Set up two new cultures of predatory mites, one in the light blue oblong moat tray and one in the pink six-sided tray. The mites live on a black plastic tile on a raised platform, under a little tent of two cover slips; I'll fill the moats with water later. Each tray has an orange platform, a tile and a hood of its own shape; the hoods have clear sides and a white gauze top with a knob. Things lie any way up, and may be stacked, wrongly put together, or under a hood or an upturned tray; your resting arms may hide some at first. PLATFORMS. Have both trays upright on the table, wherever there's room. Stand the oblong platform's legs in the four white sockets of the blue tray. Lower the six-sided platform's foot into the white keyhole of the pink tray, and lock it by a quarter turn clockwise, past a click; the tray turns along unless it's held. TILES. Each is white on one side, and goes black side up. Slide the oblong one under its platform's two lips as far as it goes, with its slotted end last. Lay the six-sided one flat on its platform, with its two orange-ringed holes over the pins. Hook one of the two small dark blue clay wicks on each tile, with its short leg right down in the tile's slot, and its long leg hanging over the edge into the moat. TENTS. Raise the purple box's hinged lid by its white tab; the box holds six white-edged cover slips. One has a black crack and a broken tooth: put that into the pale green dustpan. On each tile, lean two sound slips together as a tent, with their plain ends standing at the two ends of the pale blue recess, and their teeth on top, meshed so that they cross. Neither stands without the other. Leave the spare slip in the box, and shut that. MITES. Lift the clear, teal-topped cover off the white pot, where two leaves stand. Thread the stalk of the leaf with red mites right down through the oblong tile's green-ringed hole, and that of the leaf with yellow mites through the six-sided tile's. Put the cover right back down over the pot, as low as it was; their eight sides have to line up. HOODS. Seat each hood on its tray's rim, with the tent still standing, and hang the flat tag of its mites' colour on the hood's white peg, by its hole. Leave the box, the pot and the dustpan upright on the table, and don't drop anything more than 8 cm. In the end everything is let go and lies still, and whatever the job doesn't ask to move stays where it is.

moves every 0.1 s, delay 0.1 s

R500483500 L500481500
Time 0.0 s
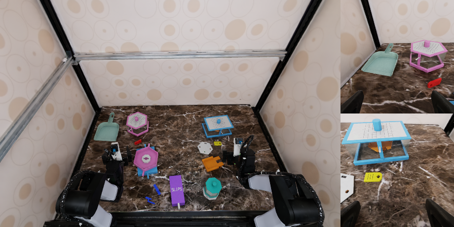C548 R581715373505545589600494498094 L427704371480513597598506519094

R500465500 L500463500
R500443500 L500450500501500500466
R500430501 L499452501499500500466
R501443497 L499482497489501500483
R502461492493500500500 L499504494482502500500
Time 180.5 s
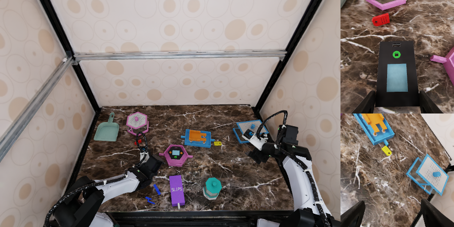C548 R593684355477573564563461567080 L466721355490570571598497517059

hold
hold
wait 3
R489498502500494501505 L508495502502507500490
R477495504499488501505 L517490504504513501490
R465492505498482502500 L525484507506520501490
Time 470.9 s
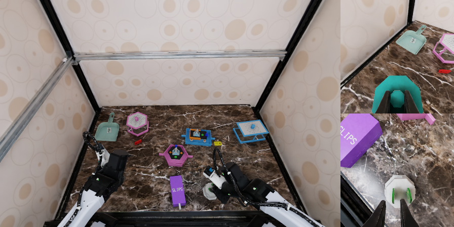C548 R545708315462585537565496576021 L423686344450549572581497558018

R496509503
R495506505
R496507505502501502500
R496505504
R496504504
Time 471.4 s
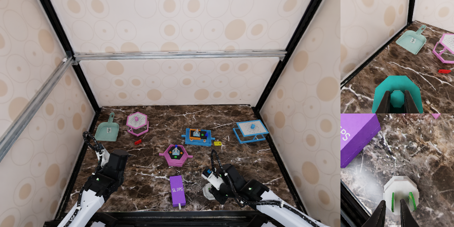C548 R545713316462585536565497576021 L423686344450549572581497558018

R496504504
R496506504
R497506503
R497503503
R498500503
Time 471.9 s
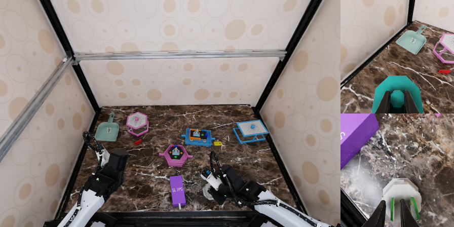C548 R544716317462585537566497575021 L423686344450549572581497558018

R498498502
R499499501
hold
hold
R499499500500500500495
R500499500500500500495
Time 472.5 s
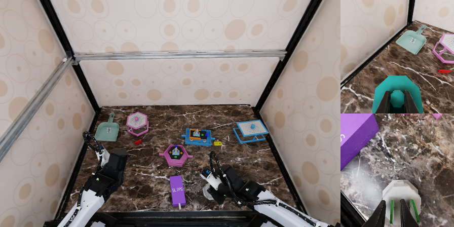C548 R543715317461584538566496575020 L423686344450549572581497558018

R500499500500500500492
R500499500500500500492
R500499500500500500494
R500500500500500500495
R500500500500500500495
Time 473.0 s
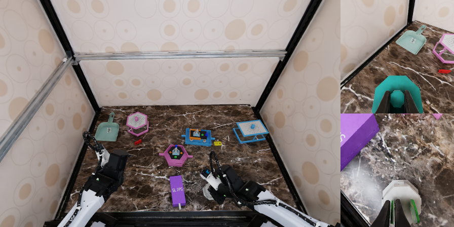C548 R543715317461584538566496575005 L423686344450549572581497558018

R500499500500500500495
hold
hold
hold
R500499500500500500506
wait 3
R499495502
R498490503501500501500
R498486503
R498485502
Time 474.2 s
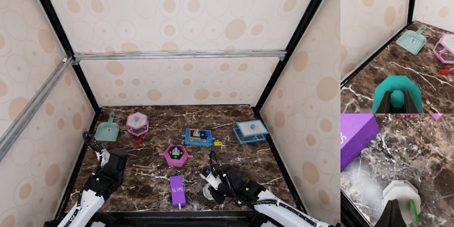C548 R543714317461584538566496575002 L423686344450549572581497558018

R499483501
R499481501
R500478500
R501476499
R502475498499500499500
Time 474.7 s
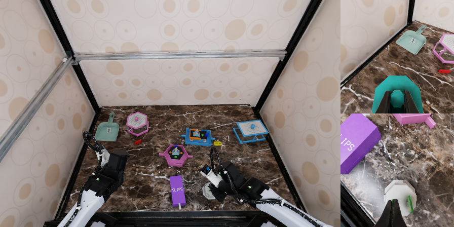C548 R543708318461584538566496575002 L423686344450549572581497558018

R503476496
R504485495
R504494495
R504493491
R502485488499502499500
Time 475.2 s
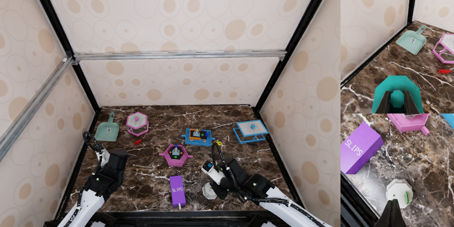C548 R543701318461584538566496575002 L423686344450549572581497558018

R501477493500504500500
R502475500500506500500
R505472517499512499500
R505470530498515499500
R505472539498516499500
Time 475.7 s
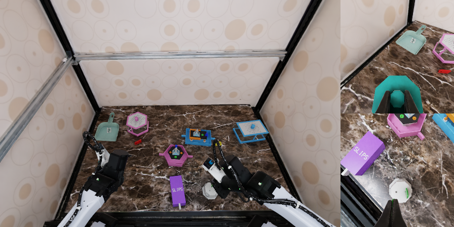C548 R542691318463583541570496572002 L423686344450549572581497558018

R506478542498516499500
R505482539498514499500
R504489525498510499500
R504491527499509499500
R504491531499510499500
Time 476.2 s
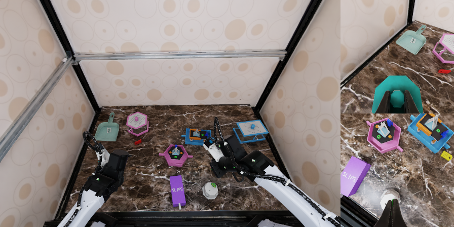C548 R542683334471584545581497558002 L423686344450549572581497558018

R504489542499512500500
R503492531500510500500
R503494531500509500500
R503494534500510500500
R502492545500512500500
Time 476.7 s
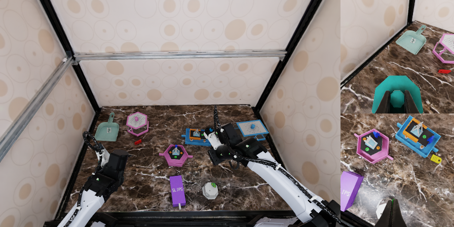C548 R542680347477585547588497548002 L423686344450549572581497558018

R504495533500509500500
R504498532500509500500
R504499534500510500500
R503499545501512500500
R504502533500509500500
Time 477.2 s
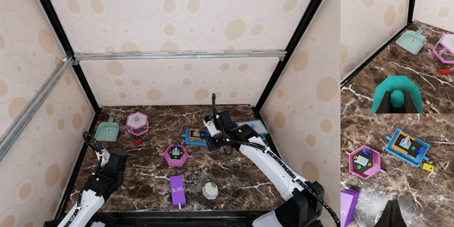C548 R542678362482585550593498538002 L423686344450549572581497558018

R505505533500509500500
R504505536501509500500
R503505546502510501500
R504513548501510500500
R504517547502510501500
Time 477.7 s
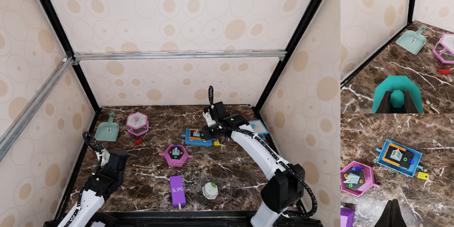C548 R542681377488586550596497528002 L423686344450549572581497558018

R503518547502510501500
R503521544503509501500
R502523543503508501500
R503524537503506501500
R503518531503505501500
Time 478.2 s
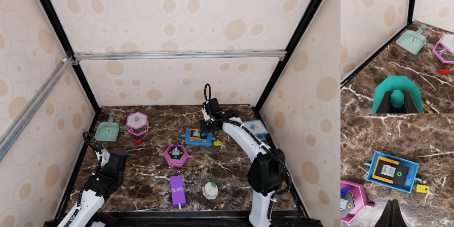C548 R543691392493586550598497518002 L423686344450549572581497558018

R503515526504504501500
R502511522504503501500
R502511520504502501500
R503512518503502500500
R504512516503502500500
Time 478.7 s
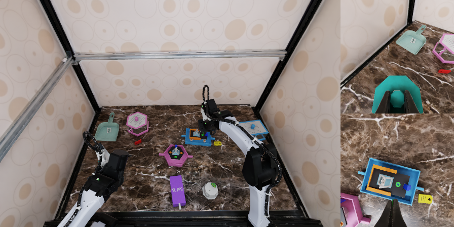C548 R543697398494586551599498515002 L423686344450549572581497558018

R504511514503502500500
R504510513503502500500
R504512512
R505515511
R506516509
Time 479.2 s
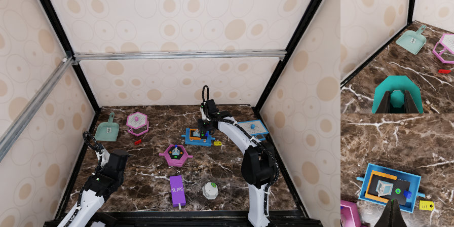C548 R542699401494584553599498515002 L423686344450549572581497558018

R506513507
R506509506
R505508505
R505509504
R505509504
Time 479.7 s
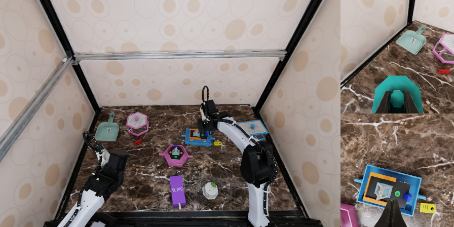C548 R543701402494584554599498514002 L423686344450549572581497558018

R505508503
R504507502
R502503501
hold
hold
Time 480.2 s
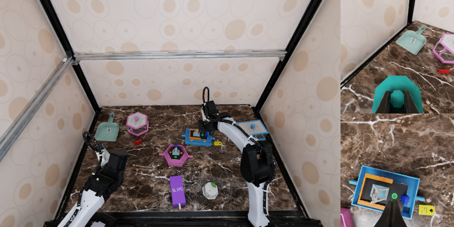C548 R544703403495584553599497513002 L423686344450549572581497558018

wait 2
R499502500
R499505500
R499508500
R499510499
R498509500
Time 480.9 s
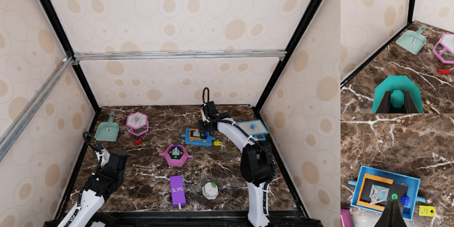C548 R544704403495584553599497513002 L423686344450549572581497558018

R498506501
R498503501
hold
hold
hold
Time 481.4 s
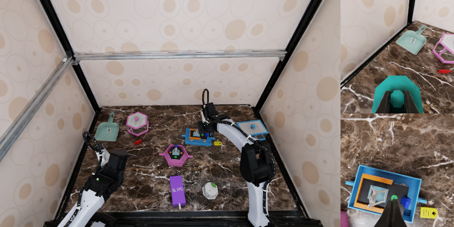C548 R544706403495584553599497513002 L423686344450549572581497558018

hold
R500500500
R501500501
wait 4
R499500500
R498500500
R498500500
hold
hold
R499498500
R499498500
hold
hold
R500498501
R500498501
R500498501
hold
hold
hold
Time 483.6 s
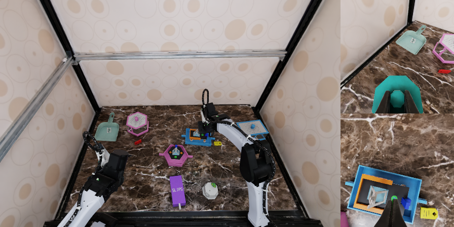C548 R544707404495584553599497513002 L423686344450549572581497558018

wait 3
R500502499
R500504499
R501505499
R501506499498500500500
R500508499
R500508498
R499506498
R500503498
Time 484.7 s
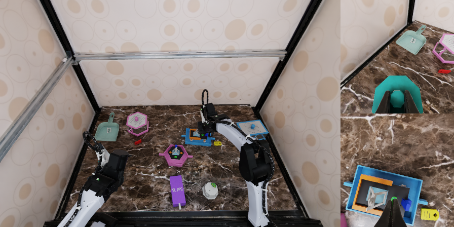C548 R544708404496585553599497513002 L423686344450549572581497558018

R500503498
R500502498
R499503498
R499502498
R499503498
R500502499
R500502499
R500502499
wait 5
R500502501
R500506501
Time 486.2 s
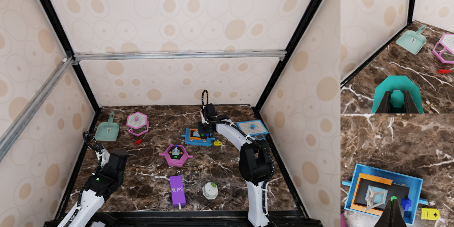C548 R544709403496585552599497513002 L423686344450549572581497558018

R500509500
R500510501
R500507501
R499507501
R499509501501501501500
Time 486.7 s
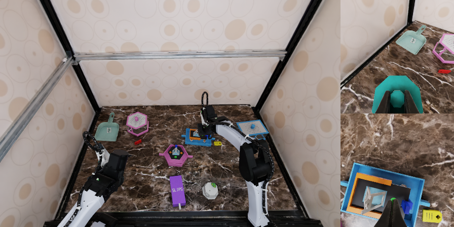C548 R544711403496585552599497513002 L423686344450549572581497558018

R499508501
R500509501
R499507502
R499508502
R500506502
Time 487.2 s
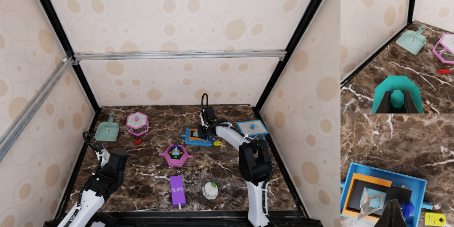C548 R544714403496585553599497512002 L423686344450549572581497558018

R500504502
R500503501
R499503501
R500503501
R500503500
R500502500
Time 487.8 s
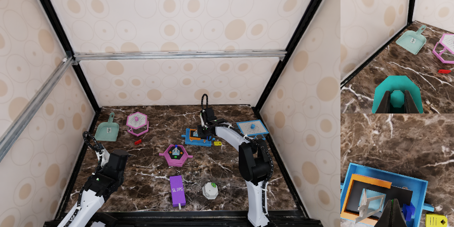C548 R544715403496585553599498512002 L423686344450549572581497558018

hold
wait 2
R500500500500500500514
R500500500500500500512
R500500500500500500507
hold
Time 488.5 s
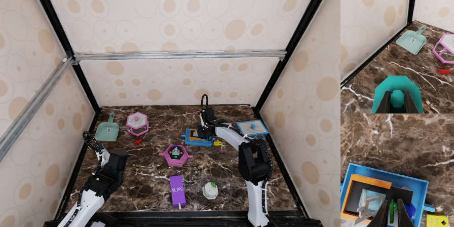C548 R544715403496585553599498512013 L423686344450549572581497558018

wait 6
R500496501
R499492502502500500500
R499488500
R499484499
R500474493501499500500
R502465488500499500500
R505462487500501500495
R507459490502503501495
R513462495503509501495
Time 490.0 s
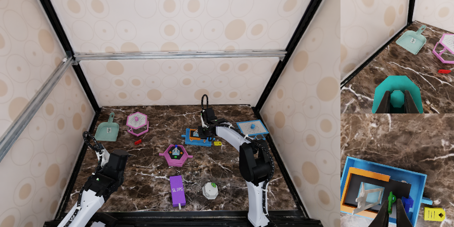C548 R545714401497587550599497512009 L423686344450549572581497559018

R519468497503514501495
R525474497502518500495
R528475497502519500500
R528480497503517500500
R525485496503514500500
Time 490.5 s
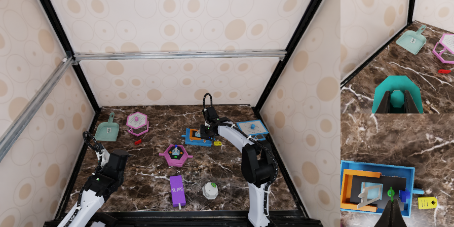C548 R551711400505587549600498495002 L423686344450549572581497559018

R518496496503510499506
R513503498503506499500
R511508498502504499500
R510513499
R509517498499502498500
